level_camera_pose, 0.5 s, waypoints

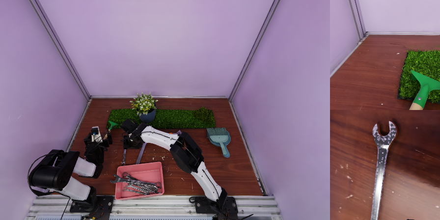R -220 820 417, -44 89 10, 89 42 19, 34. L -396 772 479, -28 14 95, 96 12 26, 93. Camera 886, -1 76 65, 100 1 0
R445705354456589510589542519034 L401693370472514595596512526093

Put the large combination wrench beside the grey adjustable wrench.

R455688333447584507557529577034
